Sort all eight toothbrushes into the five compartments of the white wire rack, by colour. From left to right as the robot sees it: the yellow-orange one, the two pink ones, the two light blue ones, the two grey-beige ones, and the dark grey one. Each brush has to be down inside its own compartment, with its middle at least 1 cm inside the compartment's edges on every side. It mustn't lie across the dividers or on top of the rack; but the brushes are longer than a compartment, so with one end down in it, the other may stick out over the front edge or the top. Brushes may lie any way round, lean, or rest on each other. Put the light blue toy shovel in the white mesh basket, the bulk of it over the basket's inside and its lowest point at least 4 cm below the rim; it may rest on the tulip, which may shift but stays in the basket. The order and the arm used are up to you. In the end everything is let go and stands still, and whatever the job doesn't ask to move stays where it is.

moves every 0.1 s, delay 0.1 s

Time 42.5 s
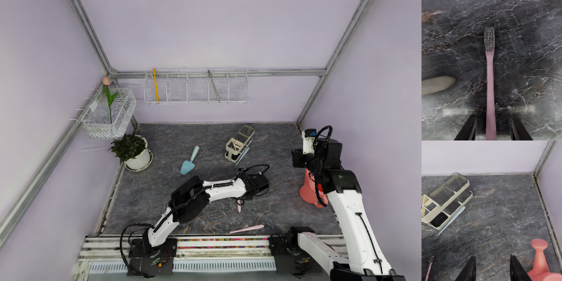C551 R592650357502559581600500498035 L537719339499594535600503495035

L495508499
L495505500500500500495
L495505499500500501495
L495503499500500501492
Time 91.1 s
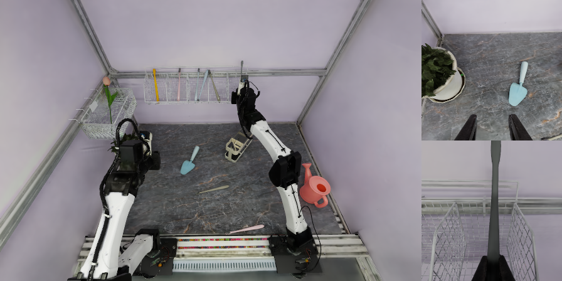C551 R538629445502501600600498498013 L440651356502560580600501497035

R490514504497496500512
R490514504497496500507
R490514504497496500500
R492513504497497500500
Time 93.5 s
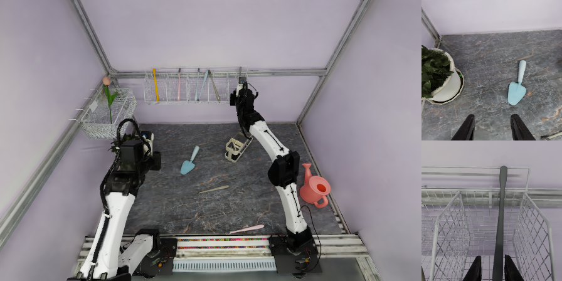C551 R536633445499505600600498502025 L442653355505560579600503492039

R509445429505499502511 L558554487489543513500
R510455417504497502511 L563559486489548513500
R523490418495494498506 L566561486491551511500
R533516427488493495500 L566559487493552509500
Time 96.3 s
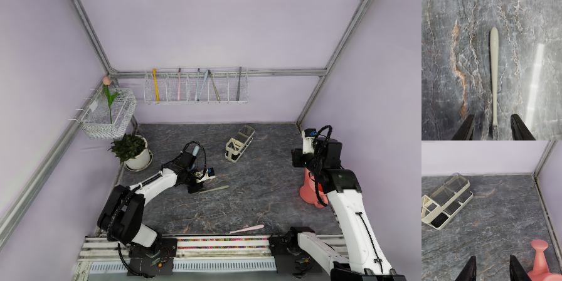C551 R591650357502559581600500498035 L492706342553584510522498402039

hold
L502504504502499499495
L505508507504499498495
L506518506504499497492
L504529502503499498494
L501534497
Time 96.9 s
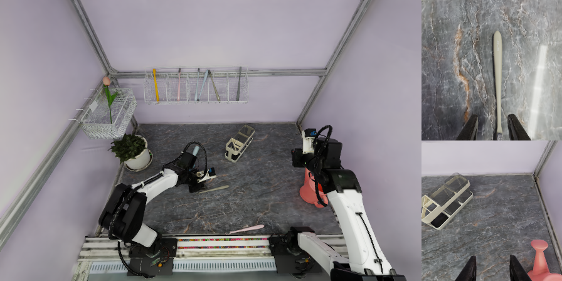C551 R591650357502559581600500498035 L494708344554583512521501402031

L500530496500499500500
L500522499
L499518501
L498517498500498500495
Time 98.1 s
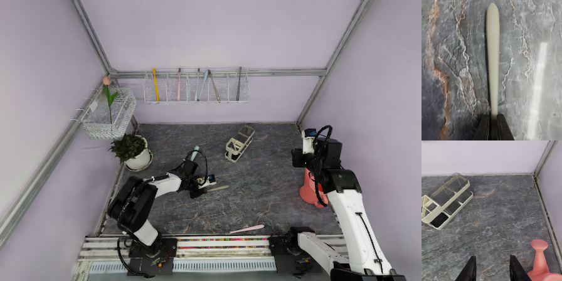C551 R591650357502559581600500498035 L494720342554584511521499402009

L496505496499499501495
L496505495498499502495
L496505495498499502495
L496505495498500502495
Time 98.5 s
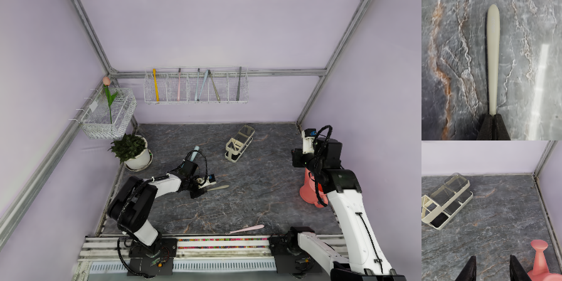C551 R591650357502559581600500498035 L494720342554583512522500402005

L496505495498500502495
L493500490496500503506
L490495485493500505500
L491479485493500505500
L492463488495500504500
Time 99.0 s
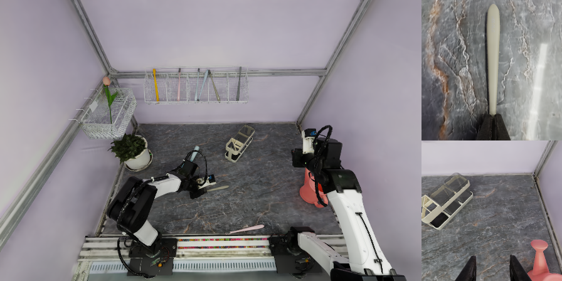C551 R591650357502559581600500498035 L494720341554583511522499403005

L498457500500500501500
L505456511505500498500
L505469510505500498500
L503480506503500498500
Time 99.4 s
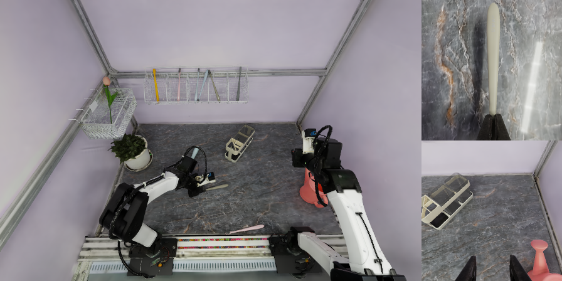C551 R591650357502559581600500498035 L492712339552585509523496403005

L502485504
L503485505503500498500
L503484506504500498500
L503484506504500498500
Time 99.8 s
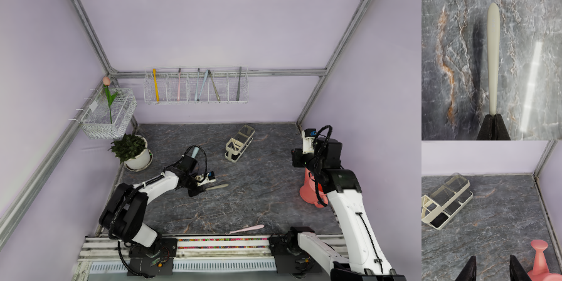C551 R591650357502559581600500498035 L492711339551585508523496403005

L503485506504501498500
L503489506503501499500
L502495503
hold
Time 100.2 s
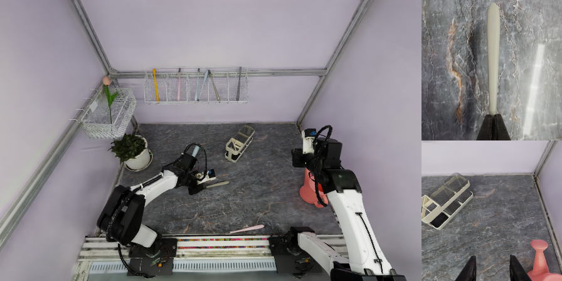C551 R591650357502559581600500498035 L493707341553584511523498403005

L499502499
hold
hold
hold
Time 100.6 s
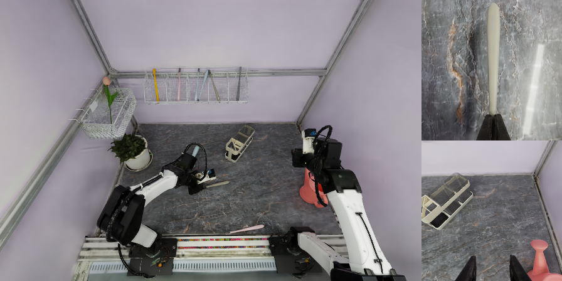C551 R591650357502559581600500498035 L493707341553584511523498403005

L500495508503497500500
L500490516506493500500
L503472535513487499500
L506454552519482497500
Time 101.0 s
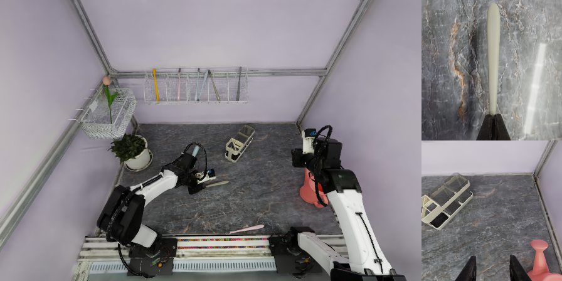C551 R591650357502559581600500498035 L492706342551585513525500403005

L510434569527477492500
L512423577530474489500
L511420577530472485500
L511417577531472482500
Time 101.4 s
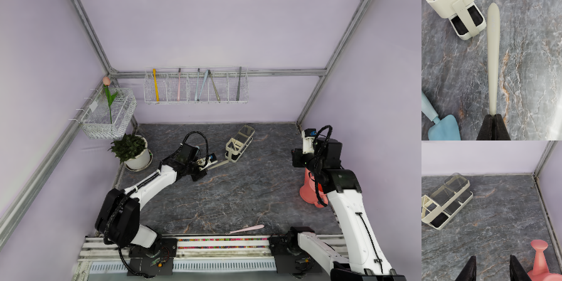C551 R591650357502559581600500498035 L495692358550578537539518410005

L510417577530471479500
L509418576529471477500
L509419576528472474500
L507419574528473471500
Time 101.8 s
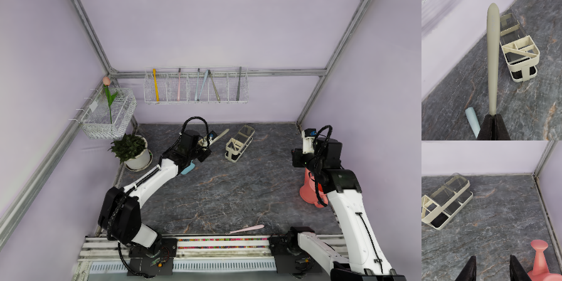C551 R591650357502559581600500498035 L499666382546552572566534433005

L506419571527473469500
L505418569527474466500
L505420567527476465500
L504423565526477464500
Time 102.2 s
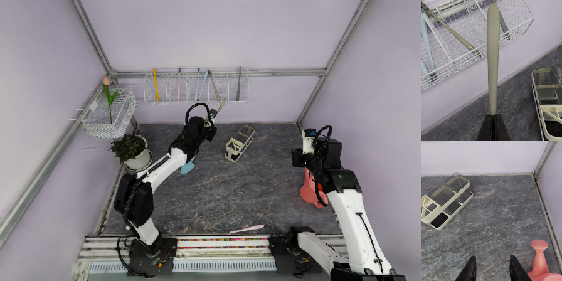C551 R591650357502559581600500498035 L503646404536522591587528459005

L505435565523481467500
L508445564520485470500
L509471564514491479500
L509494566509495487500
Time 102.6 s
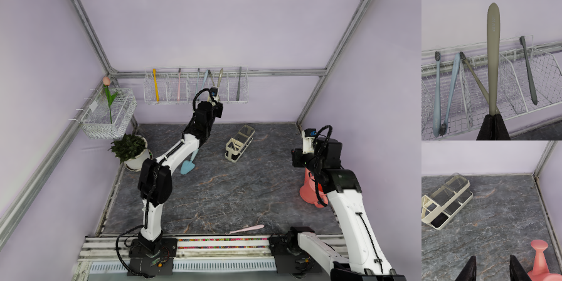C551 R591650357502559581600500498035 L507627425522493597597510478005

L505516555501497493500
L499532546494497497500
L493532530492497499500
L493522518494498498500
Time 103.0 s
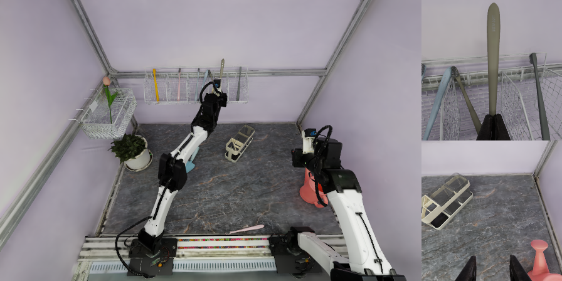C551 R591650357502559581600500498035 L511627441519487597598504481005

L494515510496498498500
L494510508498499498500
L495510508499499498515
L495512509499498498515
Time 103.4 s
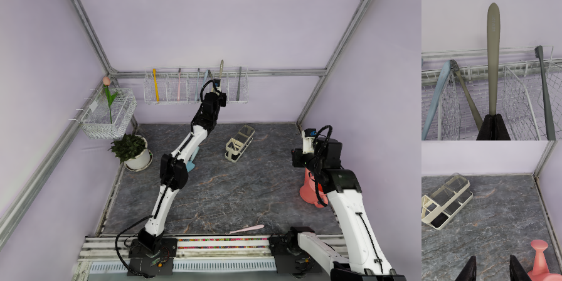C551 R591650357502559581600500498035 L511628442519491598598503482005

L495512509499498498510
L495511508
L496508506
L497503503
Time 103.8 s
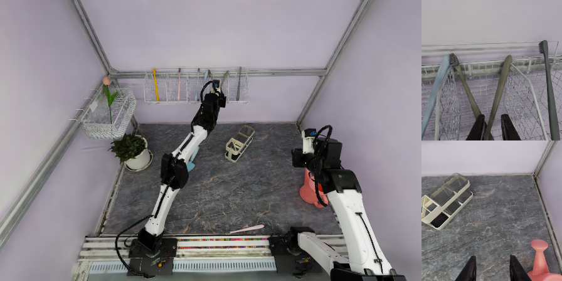C551 R591650357502559581600500498035 L510632444518492598598502482019

L499498500
L500496499
L500496498
L500495498
L500496499
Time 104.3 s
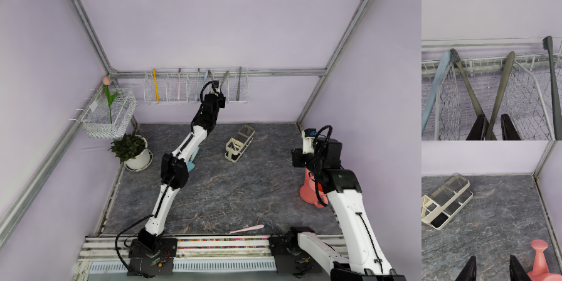C551 R591650357502559581600500498035 L510633445517493598598502483019

L501497499
L501497499
L500497499
L501498499
L501498499
L501498499
L501498499
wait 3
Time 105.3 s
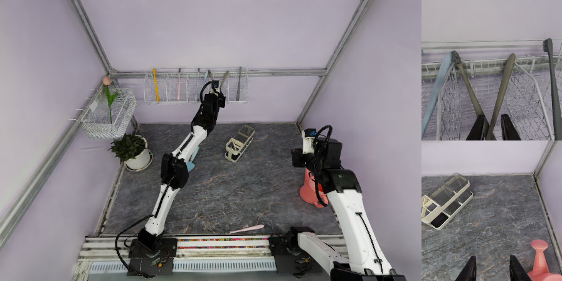C551 R591650357502559581600500498035 L510632445517492598599501483019

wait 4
R506501493499502500500 L497486492501500499500
R511502486498504500500 L494471484503500498500
R524500473498510500500 L490454465504500498500
R535501461497515500500 L485436447506500497500
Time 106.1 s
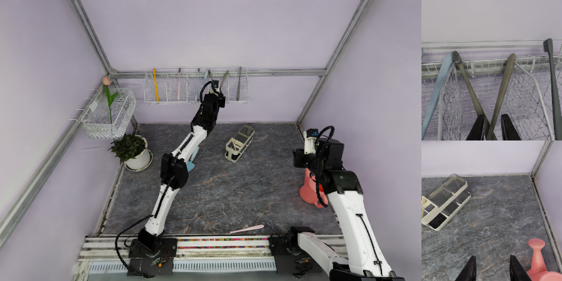C551 R594649356504558581600500495035 L509632444517493598599502483019

R542500457497520500500 L490448427503504499520
R544501457496522501500 L499467415500509501520
R533503469496517501500 L513510414490515507510
R524503479497513501500 L524545421481519512500
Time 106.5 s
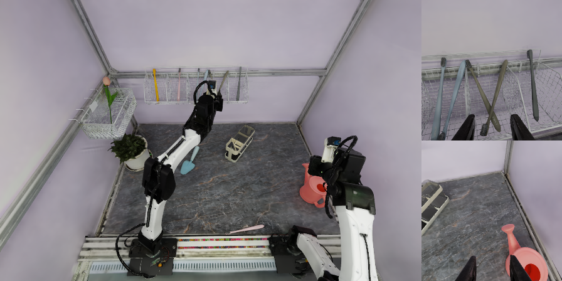C551 R608646344523556580596500473035 L506622423521496598598502480038

R510501489498506501500 L529565426476521516500
R503500493 L529576426472522518500
R500500495 L526573421472523518500
R500500496 L522566417473523516500
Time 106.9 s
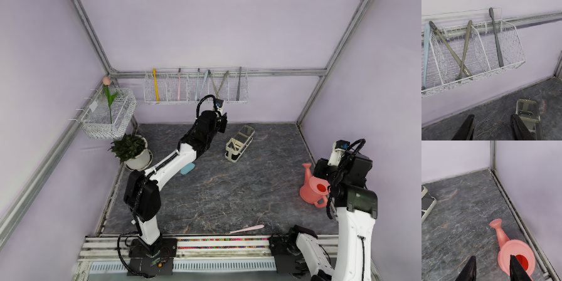C551 R612647341528557577594499466035 L514639400538521590591508460038

R499500496 L520561415474524515500
R499499496 L518560414474524515500
R499499497 L518562414474524516500
R500498498 L517564413473524517500
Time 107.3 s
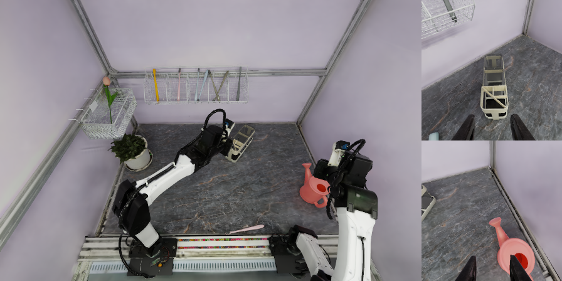C551 R612648340528558576594499466035 L523655376552546572578508438038

R500497499 L515563412473523517500
R500497500 L513561412473523517500
R500497500 L510559411474523518500
L509557412474523518500
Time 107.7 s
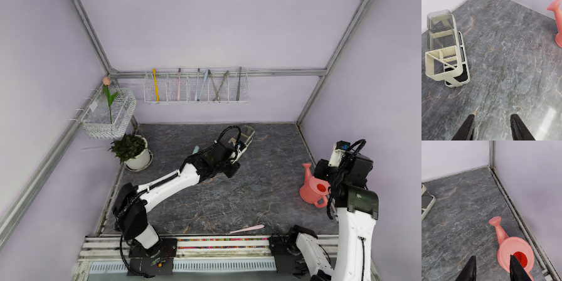C551 R612647340528559576594499465035 L531671351558568545560502420038

L509560413474522519500
L508565414473522522500
L508566414473521523500
L508560416474521523500
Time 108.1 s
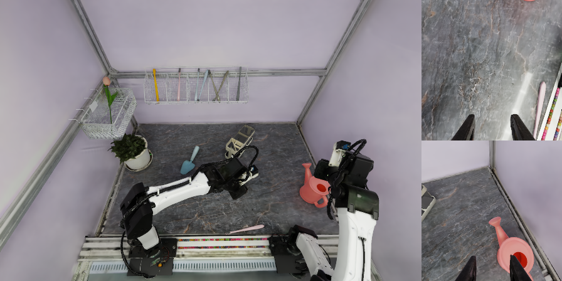C551 R612647340528558576594499465035 L537686326552584515539492408038

L509549423478519521500
L509543429480517519500
L505532447485512515500
L501524462489508512500
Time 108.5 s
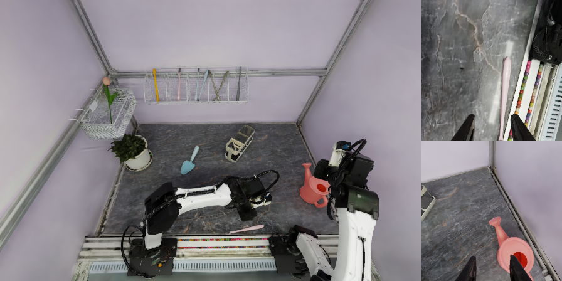C551 R612647340528558576594499465035 L545701304536593489522480405038

L495513479493503508500
L493506488495501506500
L490505491496500505500
L490505491496500505500
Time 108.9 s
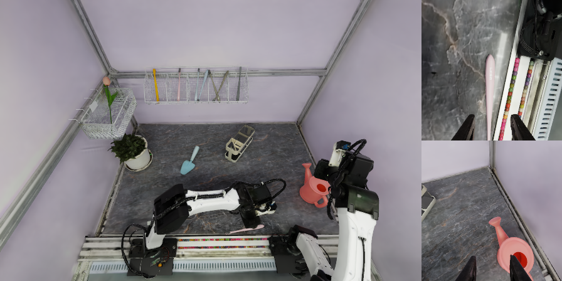C551 R612647340528558576594499465035 L547705299532594484519477404038

L490505491496500505500
L490505491496501505500
L491505491496501505500
L493504493497501504500
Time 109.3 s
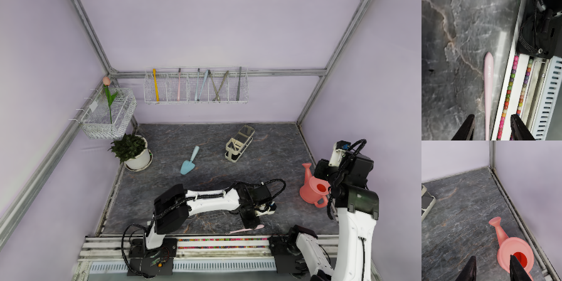C551 R612647340528558576594499465035 L546705298531594483519476405038

L495504496498500503500
L497503499
L499502500
hold
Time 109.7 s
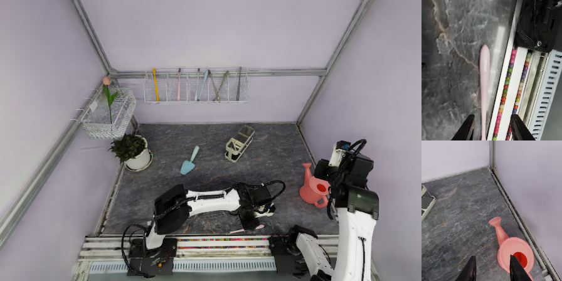C551 R612647340528558576594499465035 L544706296527594480520474405038

hold
L507505502501501496495
L513508503502502492495
L514519503502502491492
L512528502502503492492
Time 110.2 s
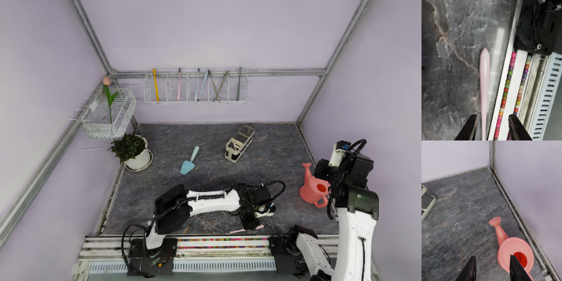C551 R612647340528558576594499465035 L545707297529594480519474405033

L508529501502503494493
L505526501502502496500
L505519502502502496500
L505515502502502497500
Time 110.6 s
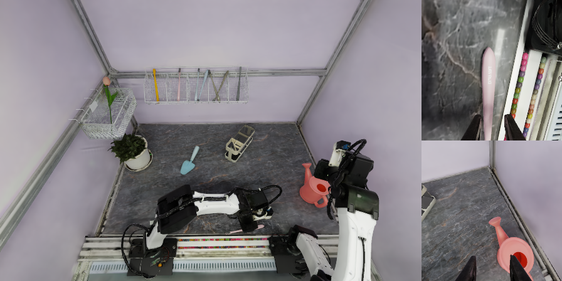C551 R612647340528558576594499465035 L545716296530593480518474405026

L503514501502502498500
L499514501
L498511500501502499495
L500507501501502499495
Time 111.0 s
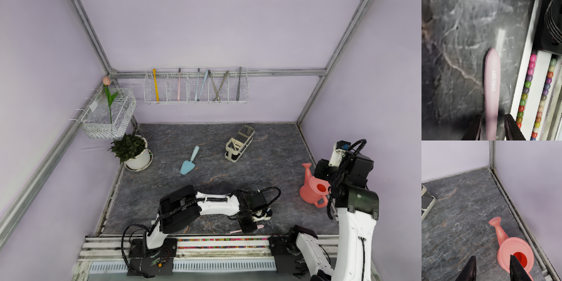C551 R612647340528558576594499465035 L546719296531593480518474405025

L499507500501502499492
L498507500501502500492
L498506500501502500492
L498506500501502500493
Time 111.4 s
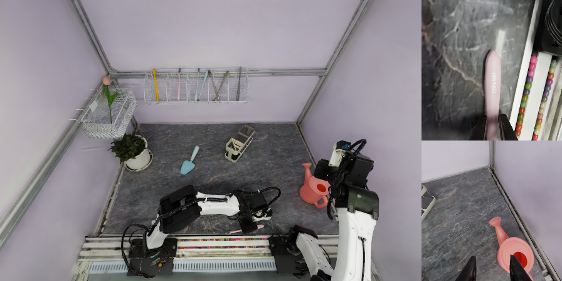C551 R612647340528558576594499465035 L546720296532593480518474405015

L498506500501501500494
L498505500501501500495
L497505501501501501495
L497505501501501501495
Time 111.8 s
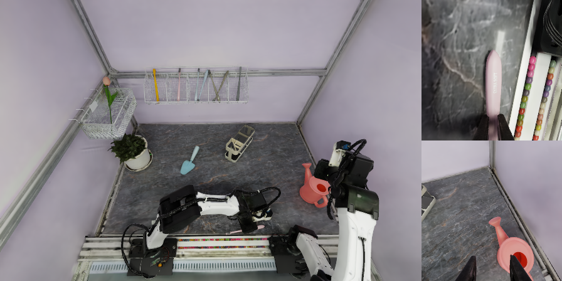C551 R612647340528558576594499465035 L546720296532593480517474405010

L492499499500501503506
L488493498500500505500
L488477498499500505500
L488461498499500505500
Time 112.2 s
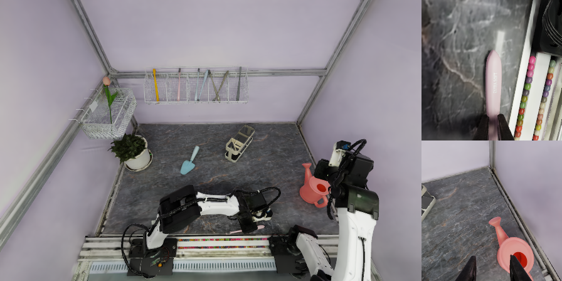C551 R612647340528558576594499465035 L546720296532593480516474405010

L495454500500500502500
L505450503502500497500
L509455504503500494500
L507463503503499494500
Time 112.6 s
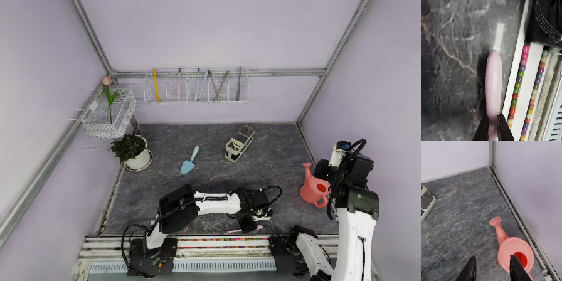C551 R612647340528558576594499465035 L544715296527594478517473405010

L504470503502499495500
L504472503502499495500
L505472503502499495500
L505472503502499495500
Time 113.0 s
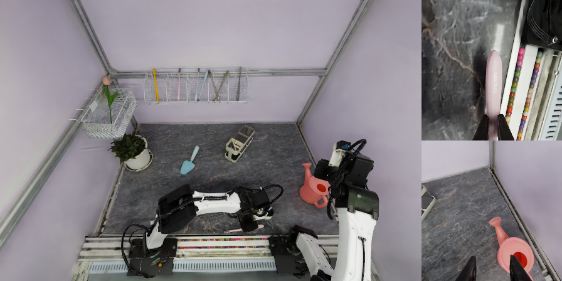C551 R612647340528558576594499465035 L544714296527594478517473405010

L506474503502499495500
L506482502502499496500
L502493501
L499502500
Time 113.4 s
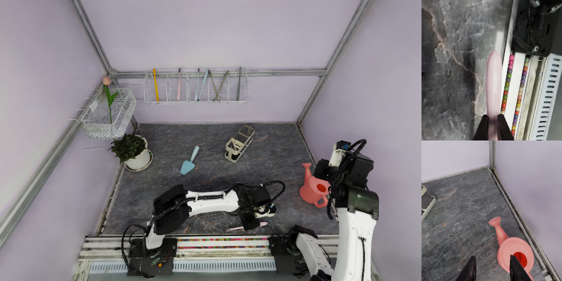C551 R612647340528558576594499465035 L546706297532593481516475405010

L499504499
L500504499
L500504499
L500503500
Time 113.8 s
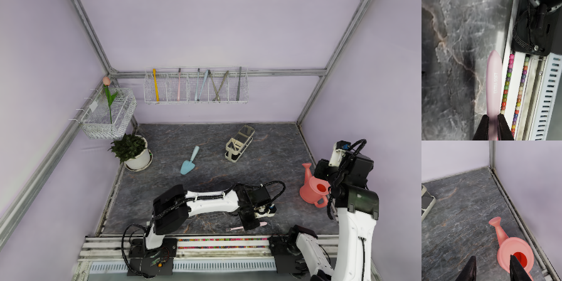C551 R612647340528558576594499465035 L546706296532593481516475404010

L500503500
L500503500
L500503500
L500503500
L500503500
L498494508502498497500
L497486516504496493500
L484471533507491488500
L474455548511486484500
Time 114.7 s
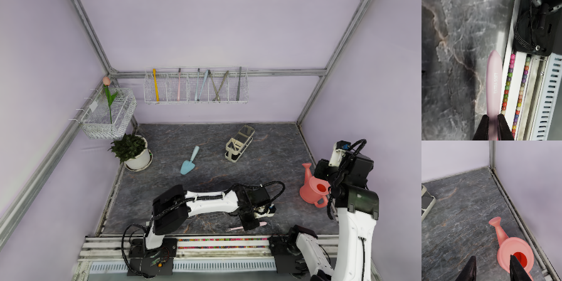C551 R612647340528558576594499465035 L545706297533593482517476404010

L465442563514481481500
L462439568516479480500
L460445568517478482500
L457451566517478484500
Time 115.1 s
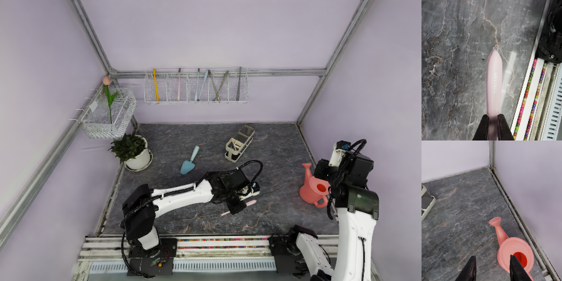C551 R612647340528558576594499465035 L533690315549587501532483407010

L458452566518477485500
L458450566519477485500
L458447568520477486500
L458446568521477486500
